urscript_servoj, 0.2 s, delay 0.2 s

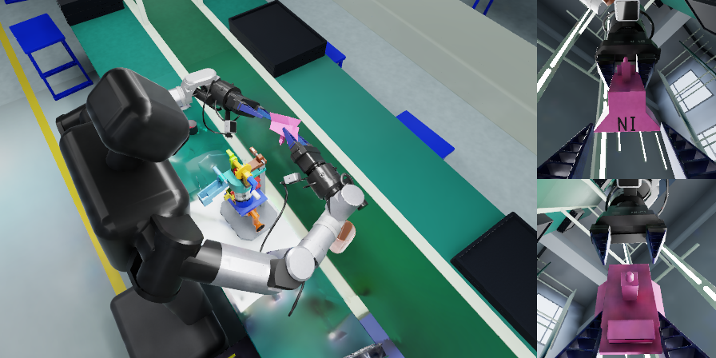R joints -57 -38 40 -57 -158 69 33, 462 13 398, -2 100 8, -71 -7 70, 43. L joints -28 43 -9 -78 -37 -68 138, 440 104 387, 21 -97 11, 72 7 -69, 67. Camera 26 -536 1228, 29 45 -84, 83 -55 0
servoj([-0.9864, -0.6660, 0.6986, -0.9948, -2.7563, 1.2089, 0.5843]) # right
rq_move(150) # right
servoj([-0.4808, 0.7476, -0.1622, -1.3609, -0.6454, -1.1929, 2.4075]) # left
rq_move(89) # left

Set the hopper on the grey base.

rq_move(186) # right
servoj([-0.4789, 0.7028, -0.1338, -1.3653, -0.6943, -1.1963, 2.3844]) # left
rq_move(91) # left
